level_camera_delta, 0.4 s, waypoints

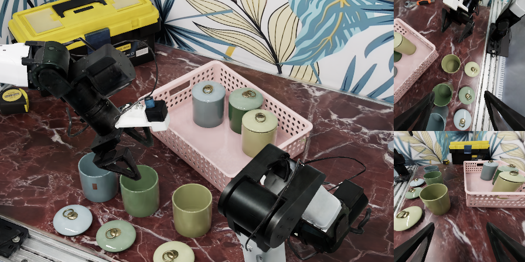R 108 976 858, -63 34 69, 74 2 67, 89. L -112 852 870, 57 81 -12, -20 -1 -98, 89. Camera 1060, -1 67 74, 100 1 0

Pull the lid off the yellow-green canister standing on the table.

R500500500500500500501 L500494500500501498501
